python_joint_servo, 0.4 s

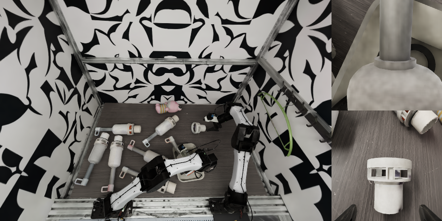R joints -10 141 126 -81 -45 -114, 471 -276 83, 5 70 -71, 98 11 18, 76. L joints -70 139 118 -75 -28 -101, 222 -87 42, 41 26 -87, 50 -87 -2, 82. Camera -91 66 900, 65 -5 -76, -3 -100 4
right.servo_j([-0.179, 2.461, 2.193, -1.413, -0.788, -1.995])
right.gripper.move(0.076)
left.servo_j([-1.230, 2.422, 2.064, -1.306, -0.490, -1.767])
left.gripper.move(0.082)

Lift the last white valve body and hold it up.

right.servo_j([-0.165, 2.508, 2.087, -1.253, -0.859, -1.961])
left.servo_j([-1.248, 2.412, 2.309, -1.550, -0.516, -1.708])
